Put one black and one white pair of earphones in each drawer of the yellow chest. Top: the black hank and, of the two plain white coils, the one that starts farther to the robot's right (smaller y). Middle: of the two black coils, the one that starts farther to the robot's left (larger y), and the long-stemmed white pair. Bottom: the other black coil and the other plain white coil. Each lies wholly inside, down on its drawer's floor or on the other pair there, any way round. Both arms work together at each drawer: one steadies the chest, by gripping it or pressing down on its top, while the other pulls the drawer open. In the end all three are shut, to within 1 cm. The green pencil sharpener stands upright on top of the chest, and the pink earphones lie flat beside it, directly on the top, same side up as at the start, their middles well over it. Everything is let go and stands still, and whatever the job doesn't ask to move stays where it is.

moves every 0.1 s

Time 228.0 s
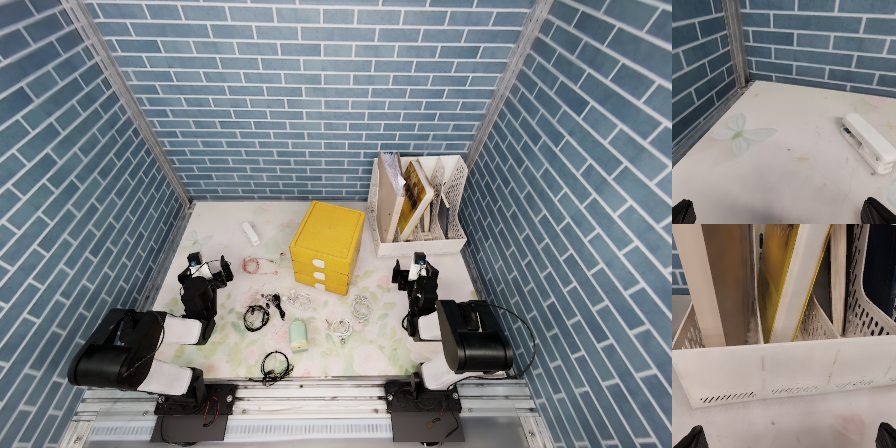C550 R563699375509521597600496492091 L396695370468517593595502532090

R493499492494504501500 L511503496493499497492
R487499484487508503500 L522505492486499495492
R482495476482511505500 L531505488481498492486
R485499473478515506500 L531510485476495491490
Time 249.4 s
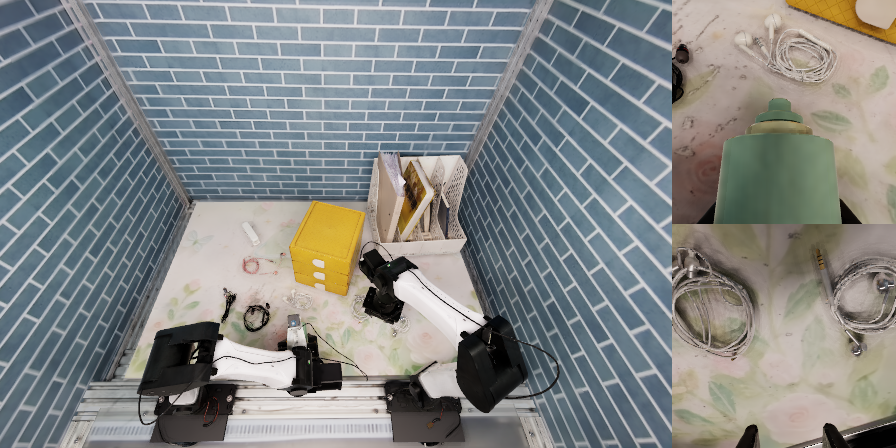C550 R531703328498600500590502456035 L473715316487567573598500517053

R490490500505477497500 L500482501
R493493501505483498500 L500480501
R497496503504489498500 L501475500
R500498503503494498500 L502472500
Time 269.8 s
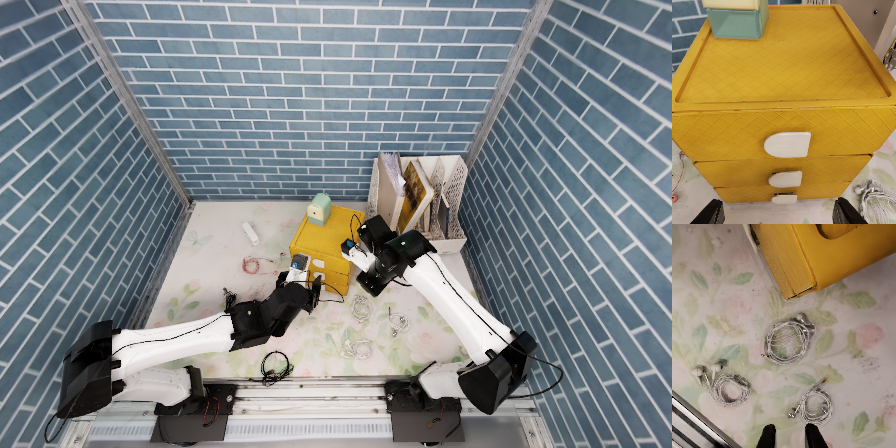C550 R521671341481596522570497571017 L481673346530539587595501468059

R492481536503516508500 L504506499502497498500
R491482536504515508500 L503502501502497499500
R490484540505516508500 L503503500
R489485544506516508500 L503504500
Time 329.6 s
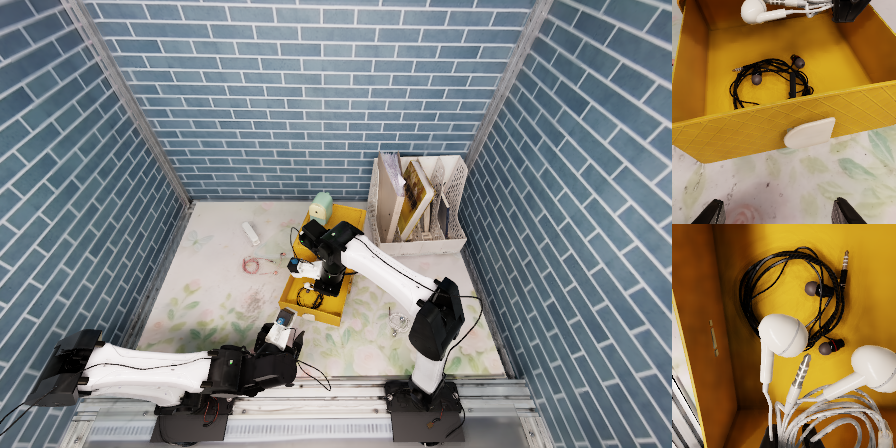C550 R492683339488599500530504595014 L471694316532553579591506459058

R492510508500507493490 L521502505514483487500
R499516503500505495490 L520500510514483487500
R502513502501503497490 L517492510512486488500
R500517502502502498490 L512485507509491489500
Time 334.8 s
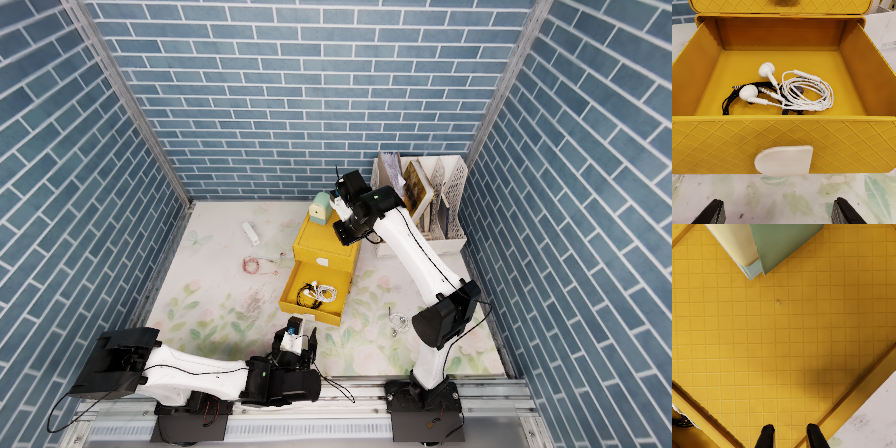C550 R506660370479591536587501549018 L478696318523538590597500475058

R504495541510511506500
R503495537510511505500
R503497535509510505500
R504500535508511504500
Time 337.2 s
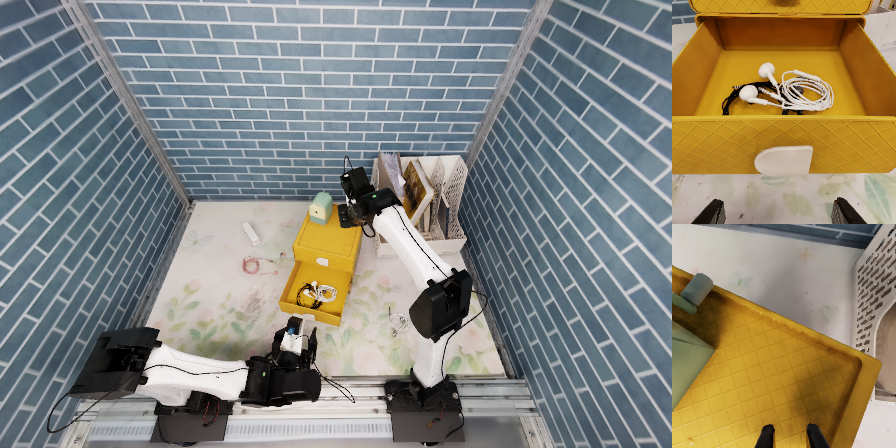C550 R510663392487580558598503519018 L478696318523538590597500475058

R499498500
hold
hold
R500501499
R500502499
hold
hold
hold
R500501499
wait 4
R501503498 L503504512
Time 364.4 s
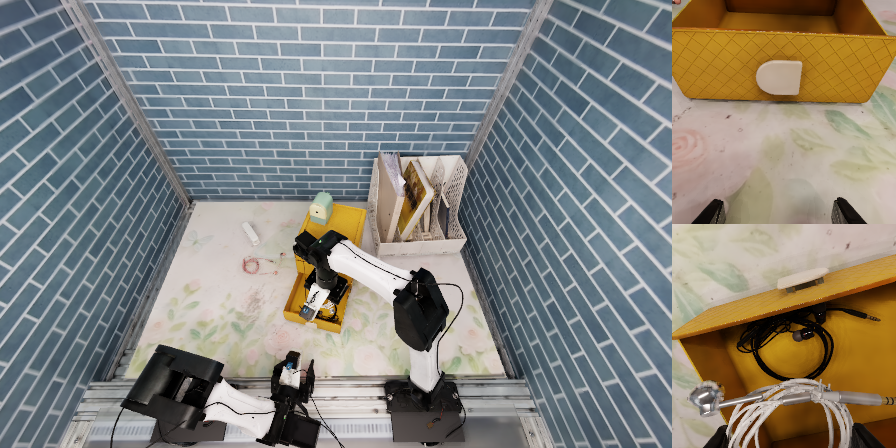C550 R491697342499600497412501548064 L476717303521542588597498477058

R480510511506476494490 L498487503508500500500
R492516506505482495490 L498490502506500501500
R496520505504487497490 L499494502504500501500
R497525504504492498490 L499497501
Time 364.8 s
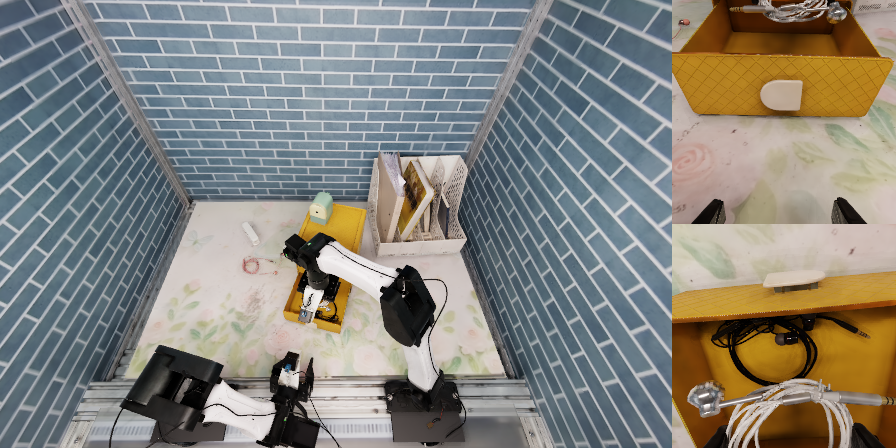C550 R488701343503600499406503534064 L475714303521537590597500477058

R498528502503494498490
R496527502503496499490
R495523503503497500490
R495518503503497500490
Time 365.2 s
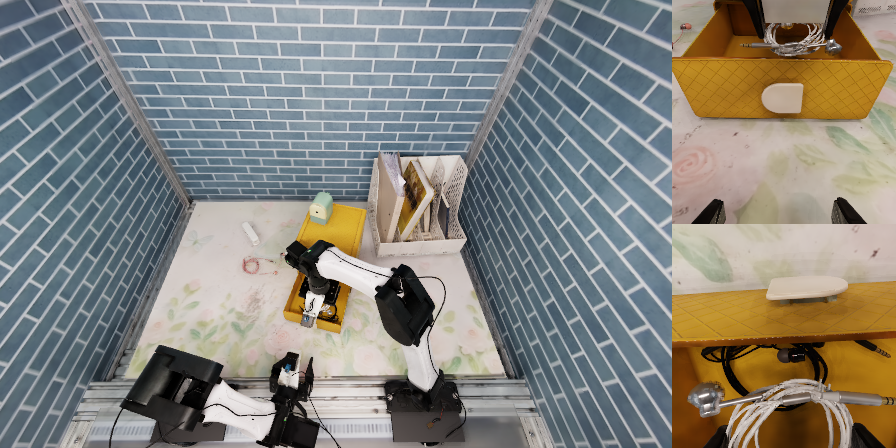C550 R488708343503600500405503532064 L475714303521537591597500477058

R495516503503498500490
R496515502502498499490
R497516501502498499490
R498516501501498498490
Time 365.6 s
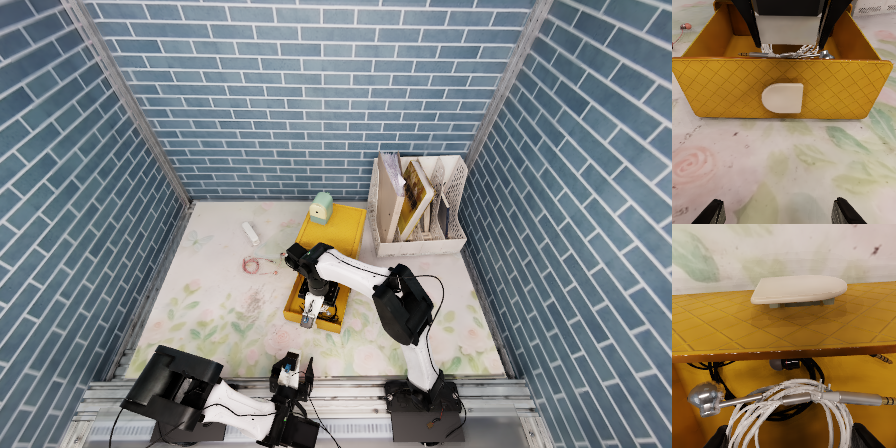C550 R488710344502600501405502531064 L475714303521537591597500477058

R499516500501498498490
R498513500
R499510500
R499507500
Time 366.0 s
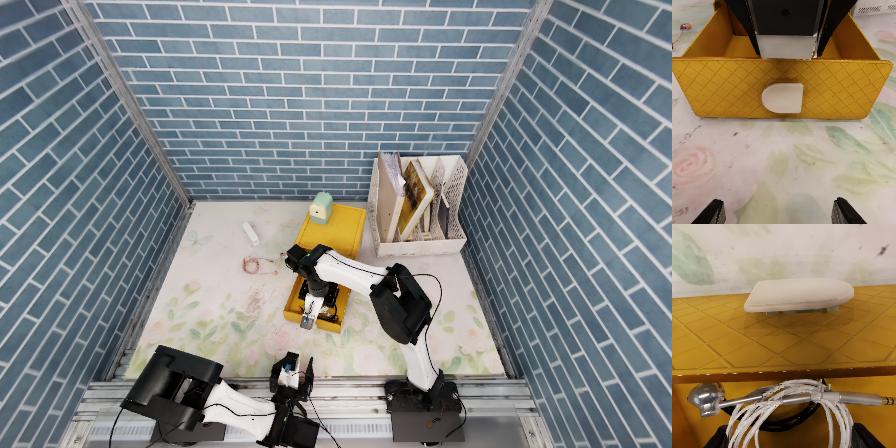C550 R487713344503600500405502531064 L475714303521537591597500477058

R499507500
R499507499
R499507499
R500506499
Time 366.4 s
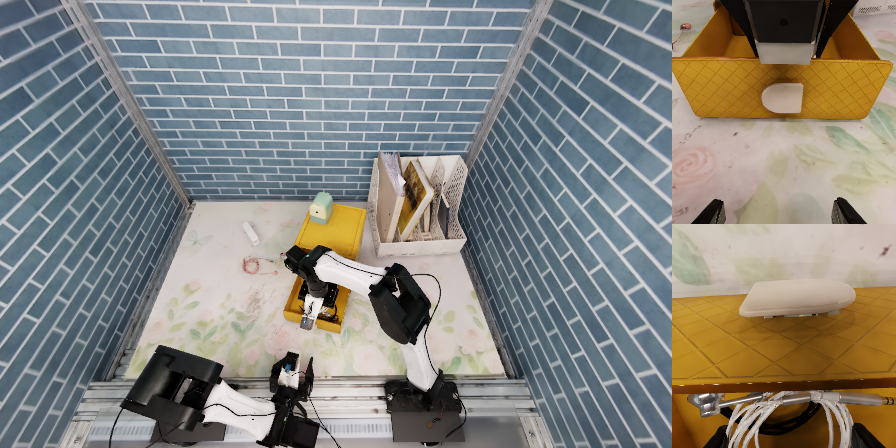C550 R487714344503600501405503531064 L475714303521537591597500477058

R500504499
hold
hold
hold
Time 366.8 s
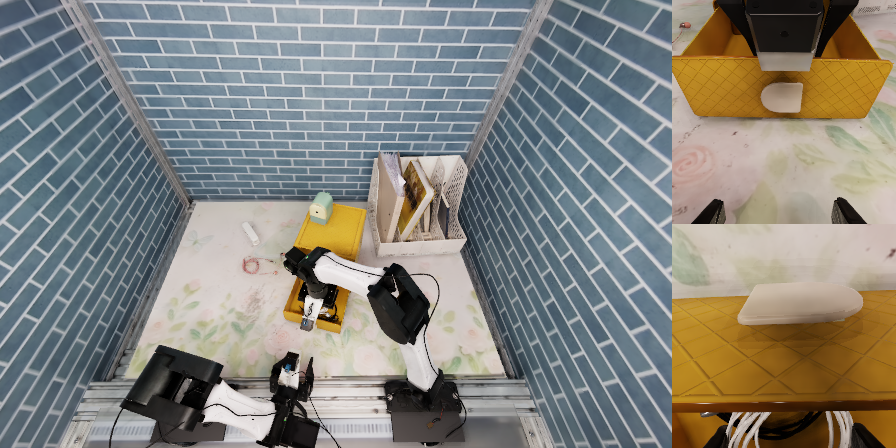C550 R487714344504600502405503530064 L475714303521537591597500477058

hold
R501500500500500500514
R500500500500500500513
R500500500500500500511
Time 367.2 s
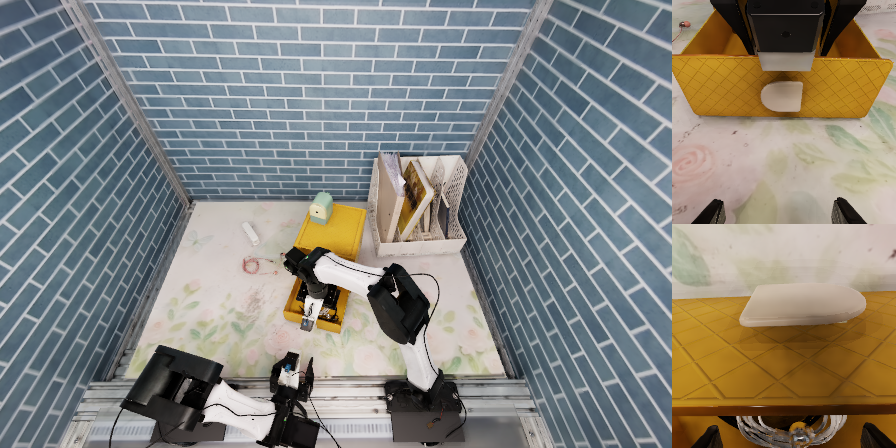C550 R487714344504600502405504530075 L475714303521537590597500477058

hold
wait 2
R500488500
R500477500
R500463500
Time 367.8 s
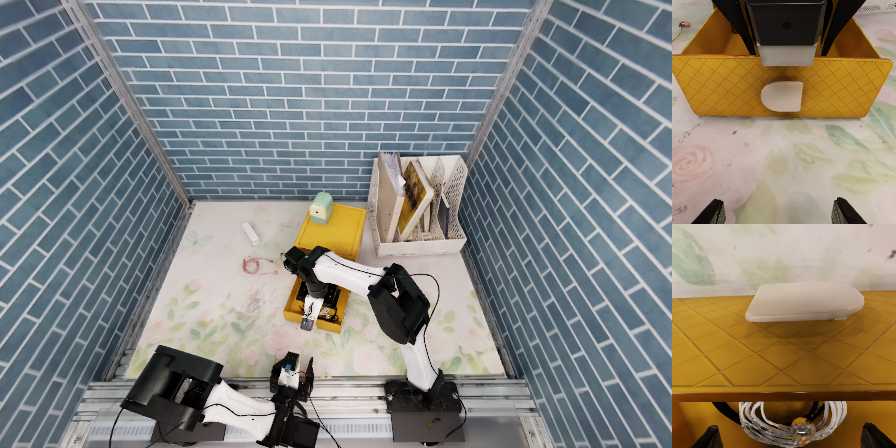C550 R487712344505600501405504530075 L475714303521537590597500477058

R500451500
R502454498
R506460494500508501491
R509467492500516502491
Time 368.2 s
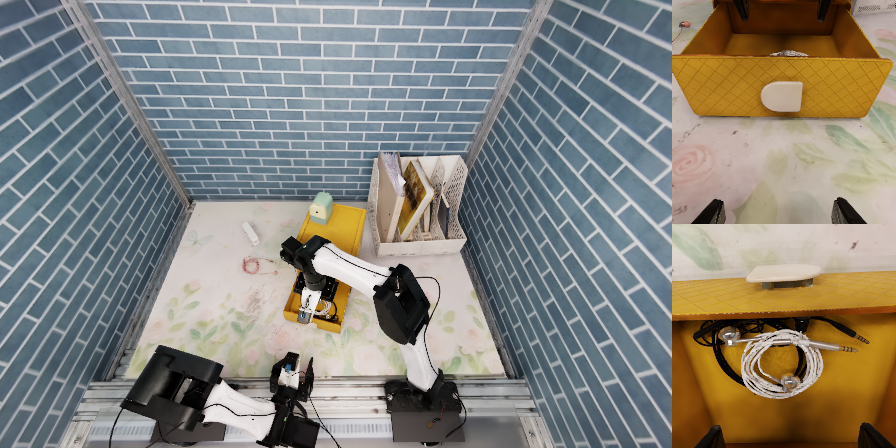C550 R486704345504600502405503530072 L475714303521537590597500477058

R509465491500523504486
R508461491500527507491
R507458492499529508488 L503498510
R507457492498530510492 L505497520499500500500
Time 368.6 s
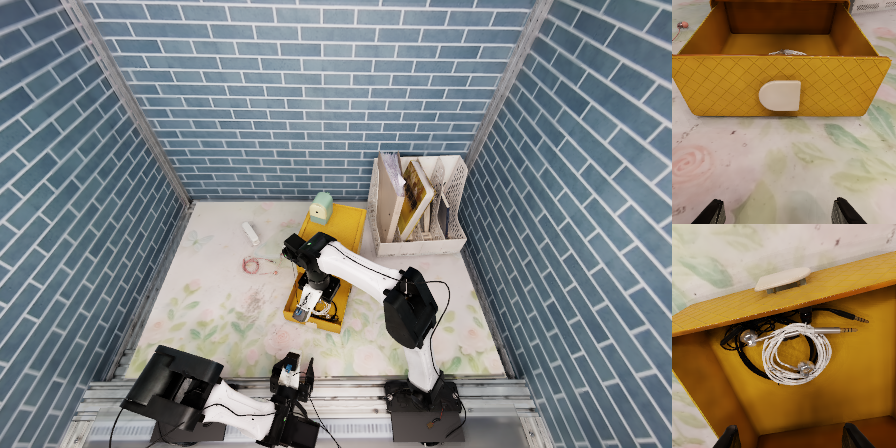C550 R489696342503600501414502551054 L475715304521537590597502476058

R507458492497530510489 L508496530
R509459492496531510492 L513493536499500497500
R509459494496531511489 L518494532500502496500
R508459494496530512493 L520495528500503495500
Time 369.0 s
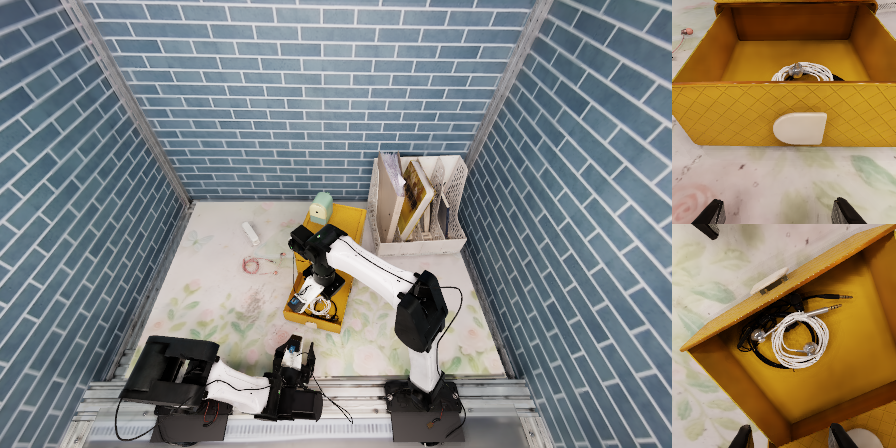C550 R491688340496600498431499572040 L475716315518538591598504479058

R508459496496530512490 L519494517500503495500
R507460497496530513493 L516493509500503494500
R506461500496529514490 L512494503500502495500
R506462501496529514493 L507495503500501496500
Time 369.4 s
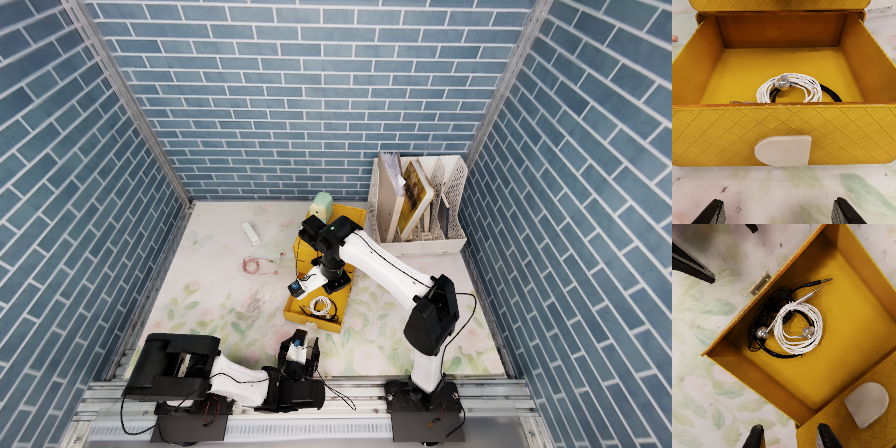C550 R494681341488599497453497588028 L479715317521538590597503476058

R504463503497529514491 L504496503500500497500
R503463504497529515494 L502497503500499497500
R503465506498529515493 L501497503500499497500
R504465508499529516495 L500498502
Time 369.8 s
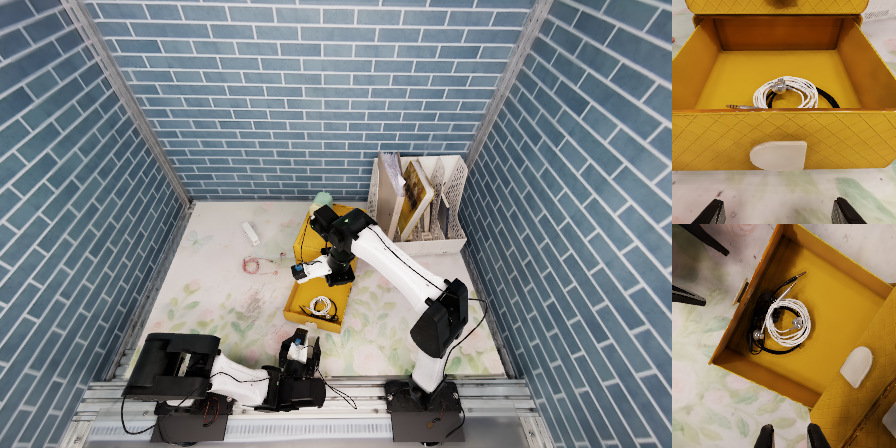C550 R495676342480598498475496597019 L479714318522537590597502476058

R503466511500528516500 L500498501
R502466513501528516500
R501468517502528517500
R500469520503528517500
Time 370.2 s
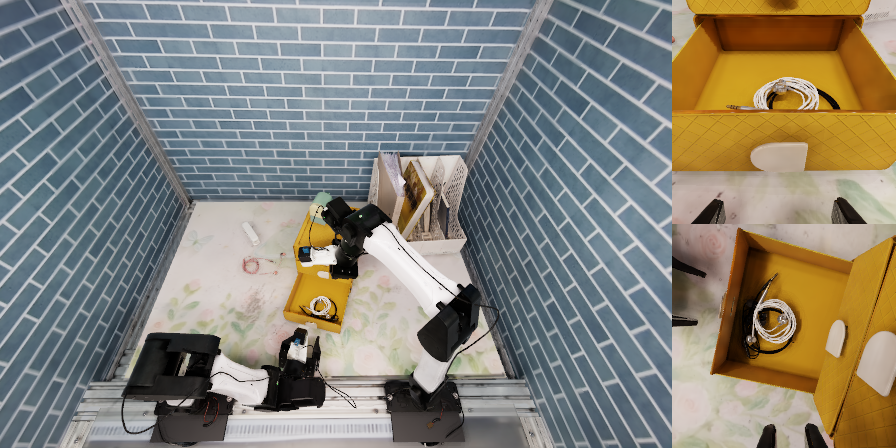C550 R498670346471596504504497600017 L479714318522537590597501476058

R500470523504529517500
R500471524504529517500
R500474525505528516500
R501476527505528516500
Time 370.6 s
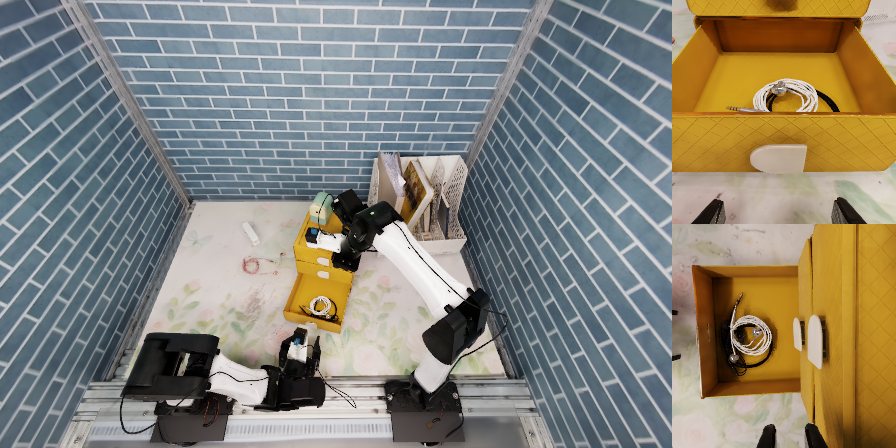C550 R499667353465593514531497595017 L479714318522537590597500476058

R502477529506529515500
R503477531507529515500
R503478533508530514500
R504478535509530513500
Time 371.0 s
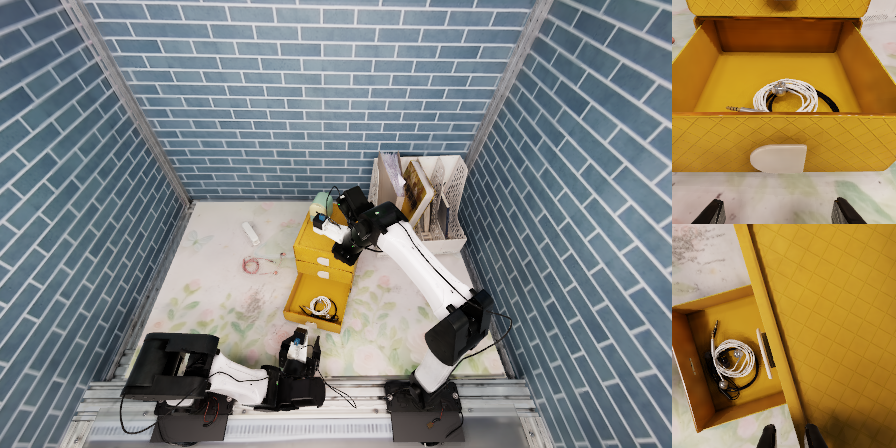C550 R500666360464590525554499584017 L479714318522537590597500476058

R505478536510530512500
R506479537510530512500
R505480529509523510500
R505482527509522509500
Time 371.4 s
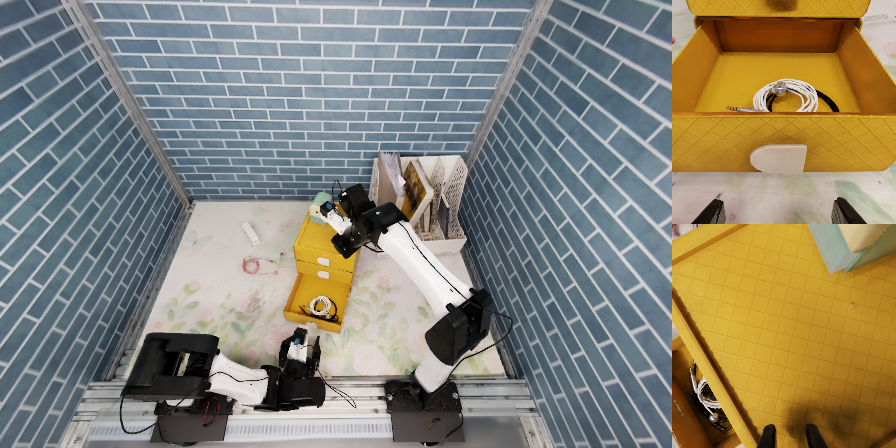C550 R501665367466587536572499569017 L479714318522537590597500476058

R504483526508521509500
R504485525508521508500
R503486524507521508500
R503488523507520507500
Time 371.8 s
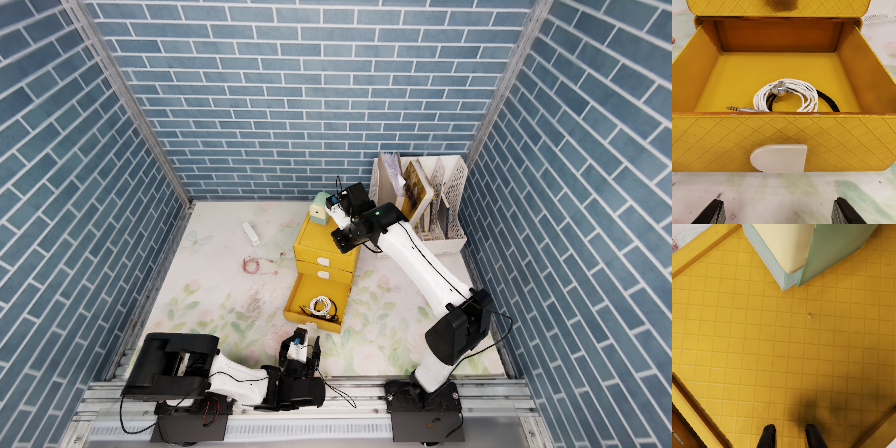C550 R503664371470585544583500556017 L479714318522537590597500476058

R503490522506519507500
R502491521506518506500
R501492520506520506500
R500492518506523506500
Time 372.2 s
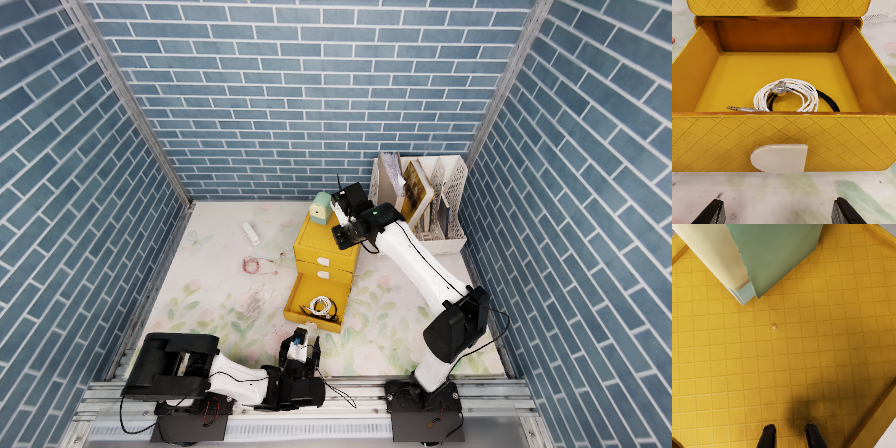C550 R504665374477584549591500542017 L479714318522537590597501476058

R498490516506518506500
R498488514507513506500
R499485513507509505500
R498484512507506505500
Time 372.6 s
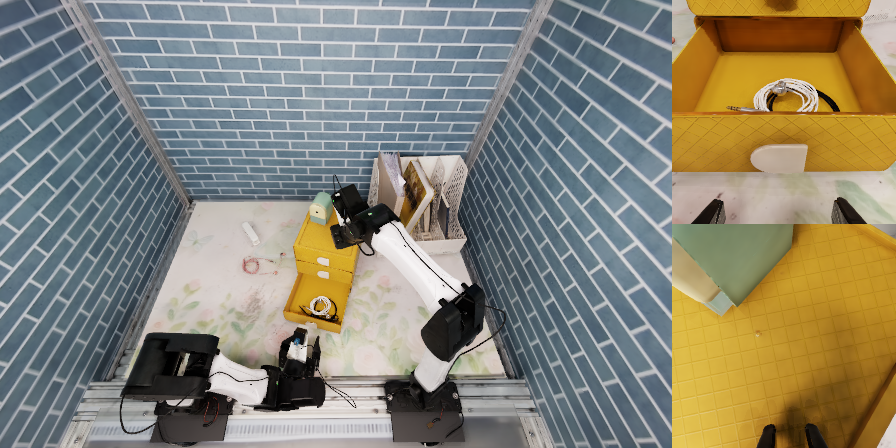C550 R505666375482584551595501532017 L479714318522537590597500476058

R497485511507504505500
R496485510507503505500
R497486509506503504500
R498488506505502503500
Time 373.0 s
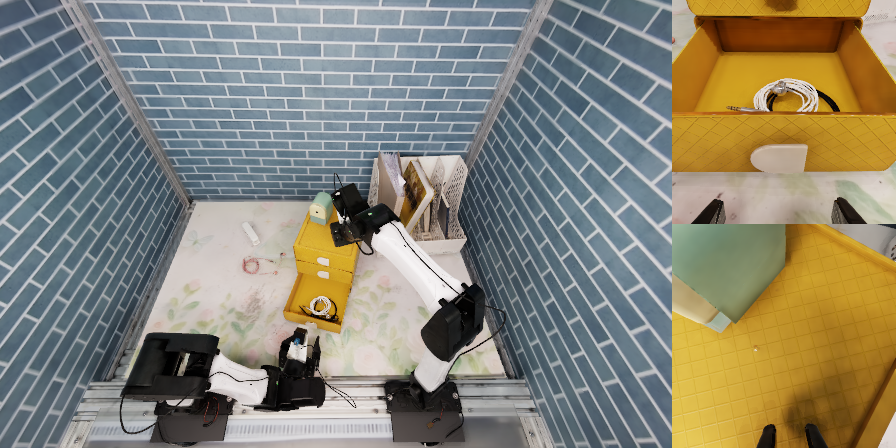C550 R504665377482582554596502529017 L479714318522537590597500476058

R499490504503501502500
R499493502
R500495500
R500498499
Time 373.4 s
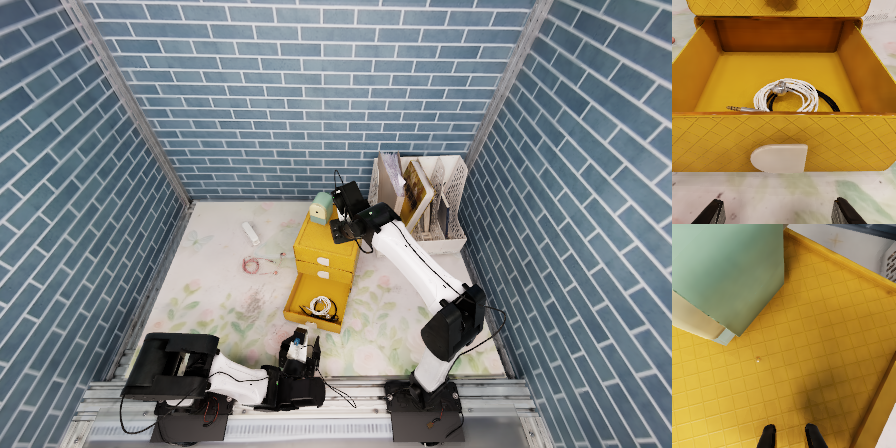C550 R504663378481580556596503529017 L479714318522537590597500476058

hold
hold
hold
hold
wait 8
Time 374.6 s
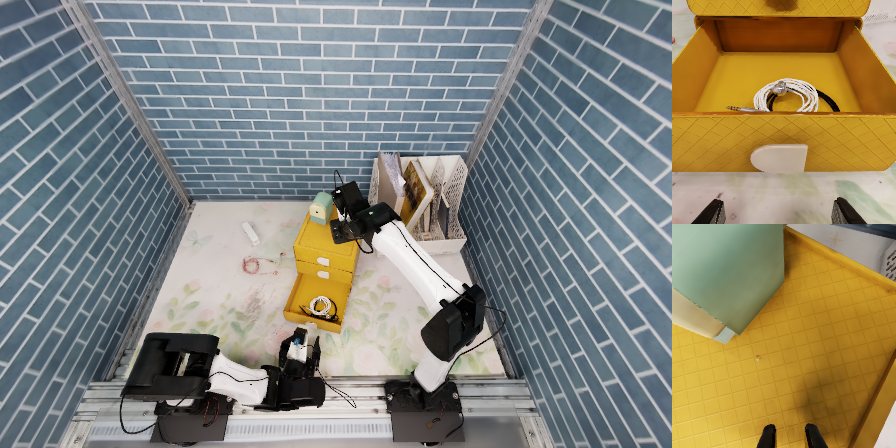C550 R504663378481581556596503529017 L479714318522537590597500476058

hold
R500501499 L504504513
R500503499 L507507526
R501505498 L509508534
R501508498 L511509532500503502500
